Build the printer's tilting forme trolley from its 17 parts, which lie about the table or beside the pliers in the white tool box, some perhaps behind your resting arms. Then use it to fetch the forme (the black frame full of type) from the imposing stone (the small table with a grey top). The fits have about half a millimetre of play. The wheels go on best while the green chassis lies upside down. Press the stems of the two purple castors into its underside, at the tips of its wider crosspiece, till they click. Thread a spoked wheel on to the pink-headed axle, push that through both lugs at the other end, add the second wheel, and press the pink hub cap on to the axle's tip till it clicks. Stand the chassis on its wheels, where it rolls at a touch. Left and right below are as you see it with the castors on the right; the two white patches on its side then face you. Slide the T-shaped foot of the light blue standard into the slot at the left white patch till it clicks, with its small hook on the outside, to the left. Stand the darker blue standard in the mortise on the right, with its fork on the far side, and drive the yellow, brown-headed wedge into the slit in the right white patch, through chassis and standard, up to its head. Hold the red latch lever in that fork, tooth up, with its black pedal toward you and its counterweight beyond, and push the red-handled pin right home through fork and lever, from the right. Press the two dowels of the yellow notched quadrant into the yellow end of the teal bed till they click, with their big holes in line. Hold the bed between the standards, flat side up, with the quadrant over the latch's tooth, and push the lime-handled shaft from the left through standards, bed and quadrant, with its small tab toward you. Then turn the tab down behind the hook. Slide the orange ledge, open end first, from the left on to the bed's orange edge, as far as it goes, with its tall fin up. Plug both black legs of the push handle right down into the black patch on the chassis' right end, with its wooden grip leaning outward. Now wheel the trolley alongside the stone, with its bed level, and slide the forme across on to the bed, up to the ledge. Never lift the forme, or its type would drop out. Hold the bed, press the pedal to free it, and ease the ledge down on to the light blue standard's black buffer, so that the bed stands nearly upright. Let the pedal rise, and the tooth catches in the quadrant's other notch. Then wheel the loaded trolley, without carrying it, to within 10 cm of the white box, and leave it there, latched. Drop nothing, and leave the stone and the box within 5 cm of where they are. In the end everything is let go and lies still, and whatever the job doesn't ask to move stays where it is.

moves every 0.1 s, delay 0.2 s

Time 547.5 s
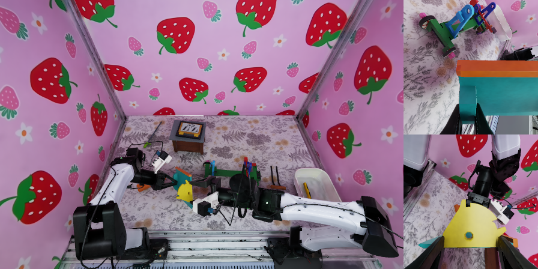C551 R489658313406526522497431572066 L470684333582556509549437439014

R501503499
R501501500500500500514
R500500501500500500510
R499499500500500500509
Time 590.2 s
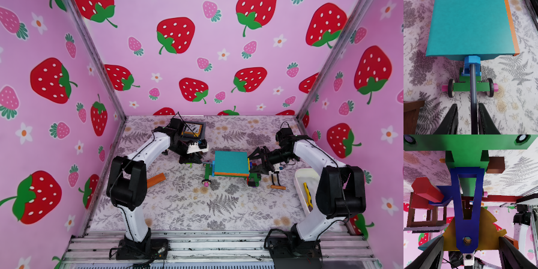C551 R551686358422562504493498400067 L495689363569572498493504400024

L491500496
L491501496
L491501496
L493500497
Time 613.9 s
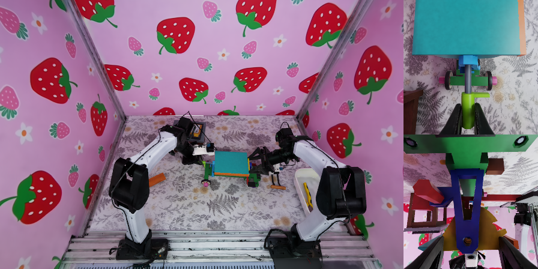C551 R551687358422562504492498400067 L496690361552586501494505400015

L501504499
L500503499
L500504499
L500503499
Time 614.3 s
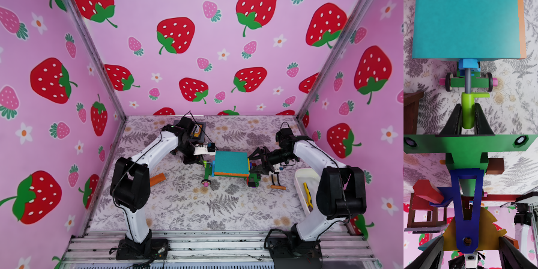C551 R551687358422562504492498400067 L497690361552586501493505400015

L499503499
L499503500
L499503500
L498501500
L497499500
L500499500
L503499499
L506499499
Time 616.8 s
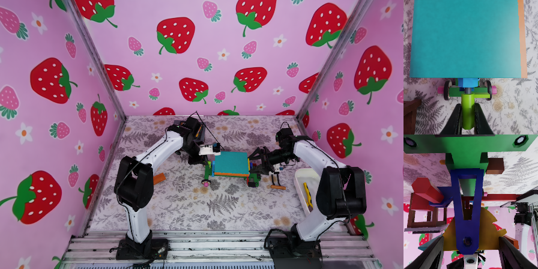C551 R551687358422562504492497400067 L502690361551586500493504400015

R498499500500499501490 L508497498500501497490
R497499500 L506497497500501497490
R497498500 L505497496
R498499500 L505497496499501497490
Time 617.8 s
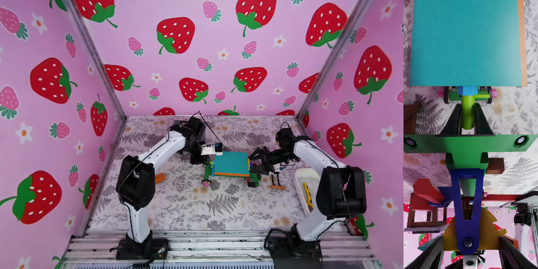C551 R552687358422562504493498400067 L504690361551586499493503400015

L498500500
L498500500
L498500500
L497500500
L498500500
L498500500
L498500500
L498500499
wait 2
L502499499500500501490
L505499499
L505499499501500501490
L506499500509500501490
L506499500517500500490
L505499501524500499490
L505499502527500499490
L505499503527500499490
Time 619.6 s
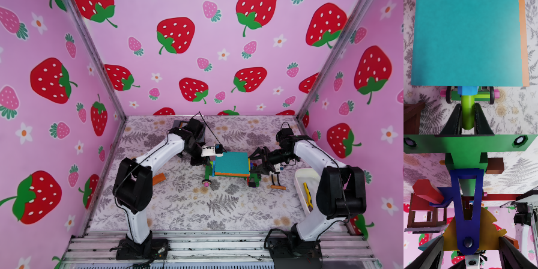C551 R552687358422562504493498400067 L505690361552585507493513401015

L505498503527500499490
L505498503527500498490
L505498503527500498490
L505498503527500499490
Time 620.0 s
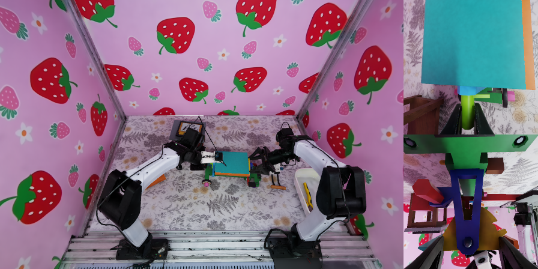C551 R552687358422562504493497400067 L505690361553579531494539408015

L505498502527500499490
L504498502527500499490
L504498502527499498490
L501498502519499499490
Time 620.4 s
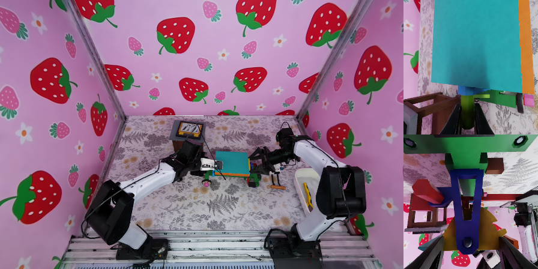C551 R552687358422562504493497400067 L505690362554567551495563423015

L498498503511500500490
L498499502504500500490
L498499501
hold
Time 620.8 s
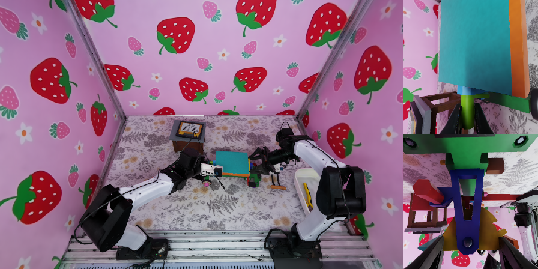C551 R552687358422562504493498400067 L505690362555555562496577436015

hold
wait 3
L498499500500499500515
L498499500500499500515
L498499500500499500513
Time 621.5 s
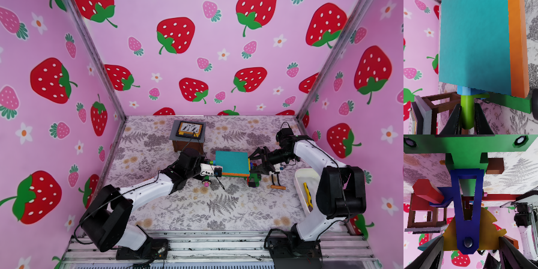C551 R552687358422562504493498400067 L505690362555555563496577436016

L500495502
L501493503494499500500
L501493503486499500500
L501494502479500501500
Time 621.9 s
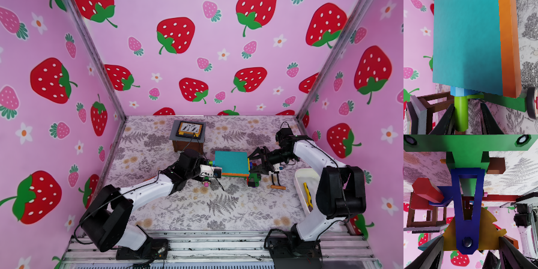C551 R551687358422562504493498400067 L504692361555557561494576435029

L500497502475499501500
L498504497471499502500
L498506494470500502500
L498505493469500502500
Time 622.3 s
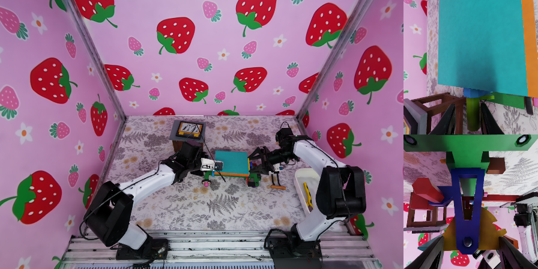C551 R551687358422562504493498400067 L505689363554567551493564423029

L498503493469499502500
L498502492469499502500
L498501491470499502500
L498501491470499501500
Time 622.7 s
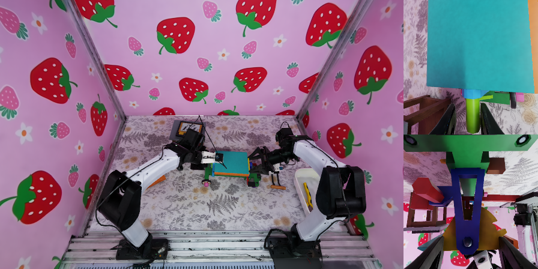C551 R551687358422562504493498400067 L505690363552580530492540409029

L497500491470499501500
L497500491477499500500
L497499491485499500500
L498498491492499500500
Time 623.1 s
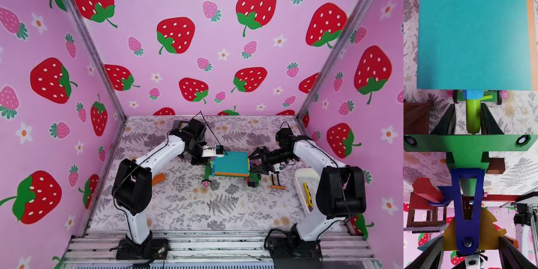C551 R551687358422562504493498400067 L505690363550586506492511401029

L499497495495499500500
L501497498496499499500
L501496499497499499500
L501497500
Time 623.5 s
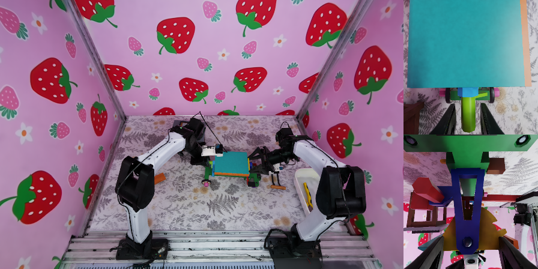C551 R551687358422562504493498400067 L504690361550587502492507401029

hold
hold
hold
hold
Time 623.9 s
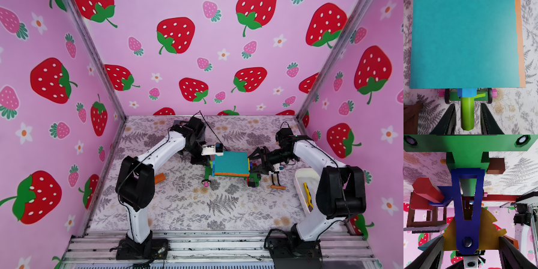C551 R551687358422562504493498400067 L505689361551586500492505400029

hold
hold
L501500501501500500472
L501500501501500500472
L501500501501501500486
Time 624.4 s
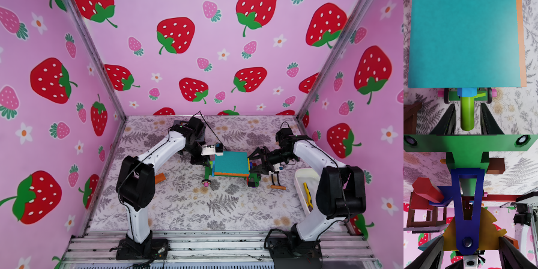C551 R551687358422562504493498400067 L504690361550586500493504400022

L500500501501501500486
L500500501501501500486
hold
L504500500
L507500499
L506500499
L505500500508500499490
L505500500517500499490
L505500500524500498490
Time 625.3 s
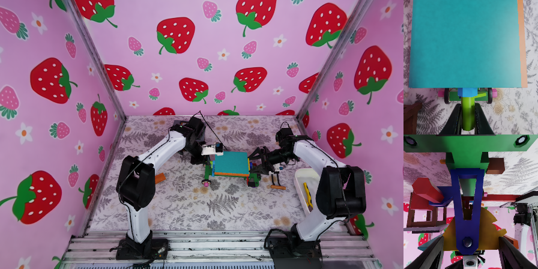C551 R552687358422562504493498400067 L505690361551586500493505400015

L504500501527500498490
L505499503528500498490
L505499503528500498490
L504499502528500498490
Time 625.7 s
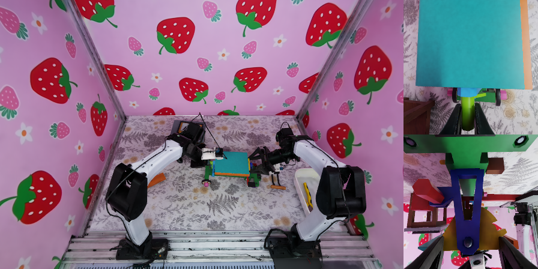C551 R552687358422562504493498400067 L505690361552583521493529404015

L504499502529500498490
L504499502529500498490
L504499502529500498490
L504499502529500498490
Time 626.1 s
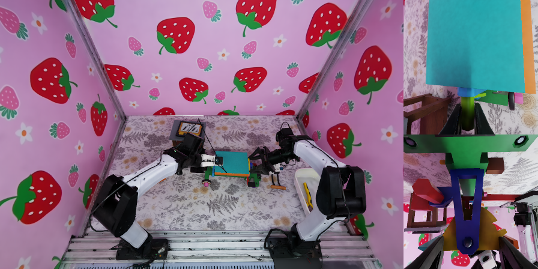C551 R552687358422562504493498400067 L505690361553574540494551414015

L504498502529500498490
L503498502529500498490
L503498501529499498490
L503498501529499498490
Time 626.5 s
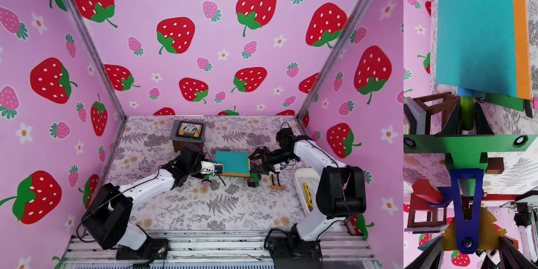C551 R552687358422562504493498400067 L505690362555559559495573431015

L502499500529499498490
L499499500521499498490
L496499501513499499490
L496499501507500500490
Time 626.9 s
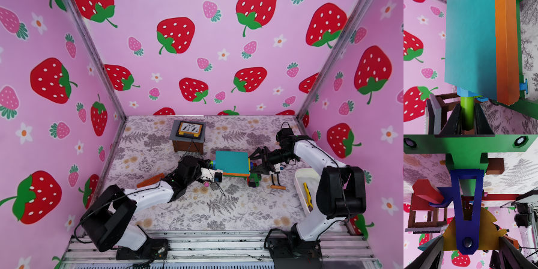C551 R552687358422563505492498400067 L505690363556538574497590456015

L497499500505499500490
L498500499504500500490
L498500499504500500490
L498500500504500500490
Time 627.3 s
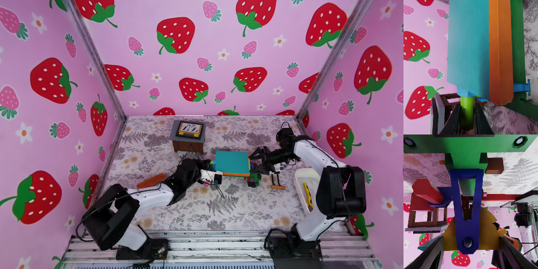C551 R552687358422562505492498400067 L505690363556536574498591458015

L498500499504500500490
L499500499503500500490
hold
hold
hold
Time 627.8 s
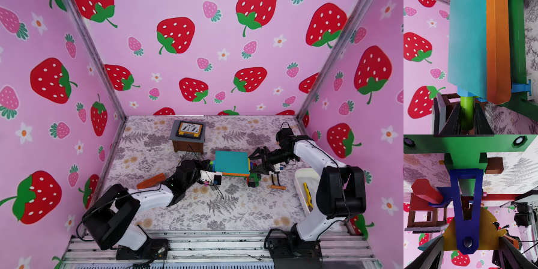C551 R552687358422562504493498400067 L505689362556534575498592460015

hold
hold
hold
L499500501499500501490
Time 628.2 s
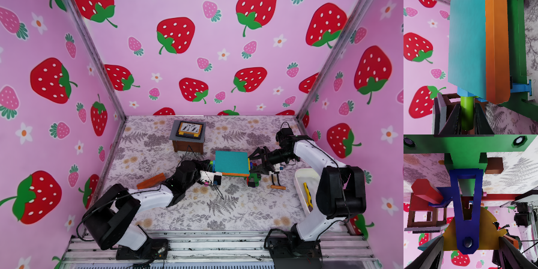C551 R552687358422562504493498400067 L505689362557534575498592461015

L501500502497500500490
hold
hold
hold
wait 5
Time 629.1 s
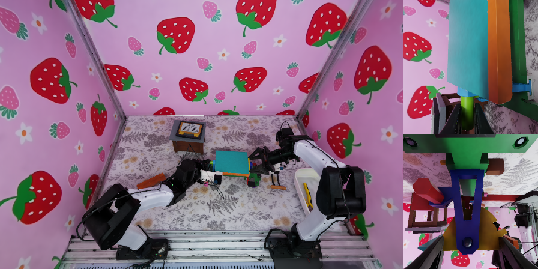C551 R552687359422563505493499400067 L505690363556535575498591459015

hold
R500500500500500500515
R499500500500500500515
R499500500500500500513
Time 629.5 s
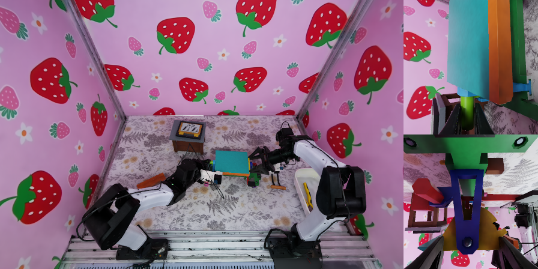C551 R552687359422563505493499400067 L505690363556535575498591459015

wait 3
R509494500
R518488499
R526488501500500496500
R531492501500500493500
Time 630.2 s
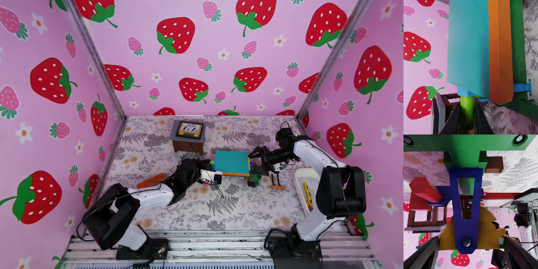C551 R552686359422562505493498400080 L505690363556536575498591458015

R529508502498500487500
R527523502497499482500
R526532505496500479500
R526533507497500478500
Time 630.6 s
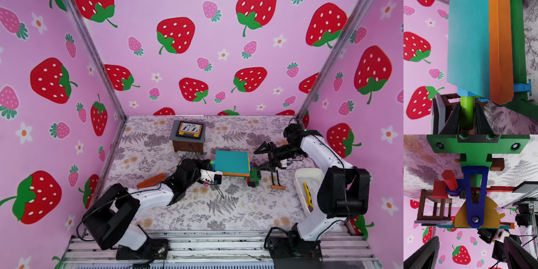C551 R559682361425565508491502400080 L505690363556536575498591458015

R525528508498501480500
R522524509499501482500
R520520509499501485500
R517518508499501487500
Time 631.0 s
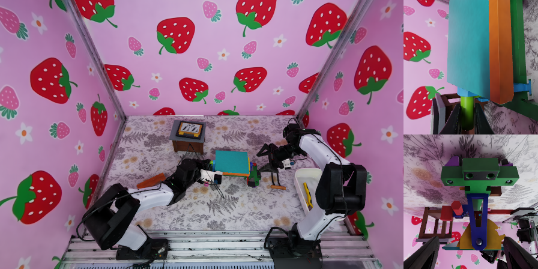C551 R564689362436577506491501400080 L505690363556536575498591458015

R516516508499501488500
R515515507499501488500
R514515507499501489500
R514515507499501489500
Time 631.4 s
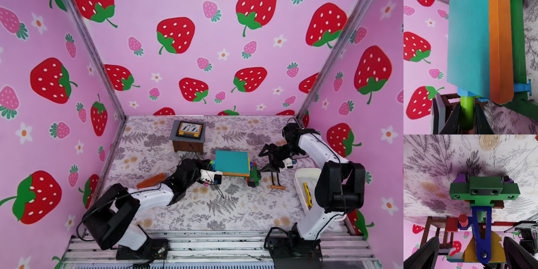C551 R567692364443582507491502400080 L505690363556536575498591458015

R513513505499501491500
R511511504499501492500
R509509503499501494500
R508508503498501495500
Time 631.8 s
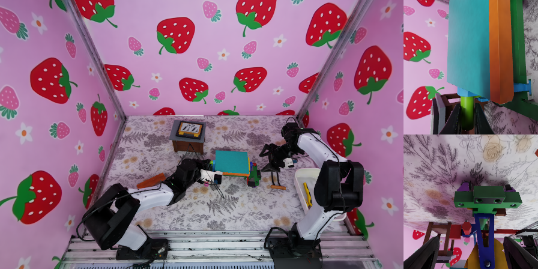C551 R568694365448585507491503400080 L505690363556536575498591458015

R508507502498501495500
R507507502498501495500
R506506501498501496500
R504504500
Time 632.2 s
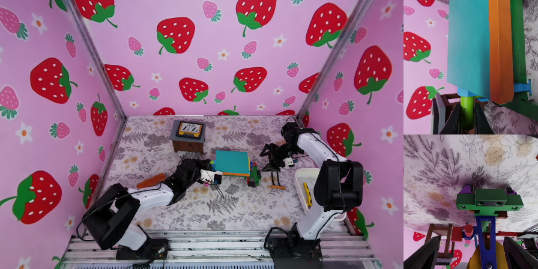C551 R569695366450586508491503400080 L505690363556536575498591458015

R503502500
hold
hold
hold
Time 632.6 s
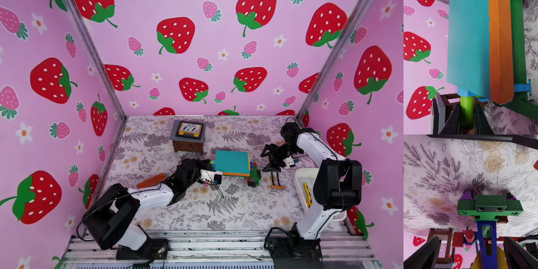C551 R570696366453588507490503401080 L505690363556536575498591458015

hold
R500500499500500501460
R500500499500500501460
R500500499500500501460
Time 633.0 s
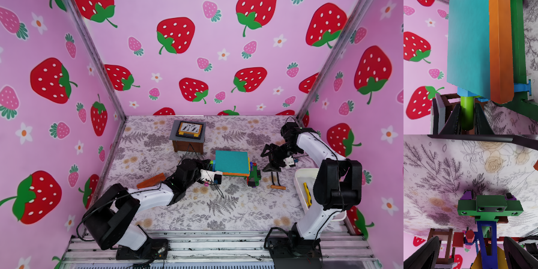C551 R570696366453588507490503401071 L505690363556536575498591458015

R499500499500500501460
R499500499500500501469
R499500499500500501492
hold
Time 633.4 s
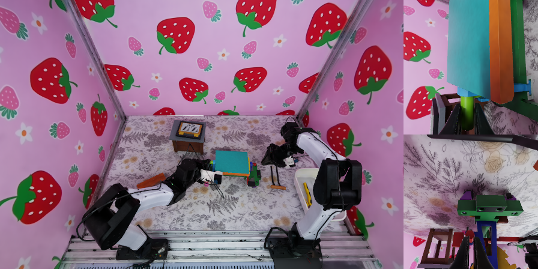C551 R570696366453588507490503401004 L505690363556536575498591458015

hold
R494505501499498501500
R491511502498497502500
R489513503498498502500
R486512504
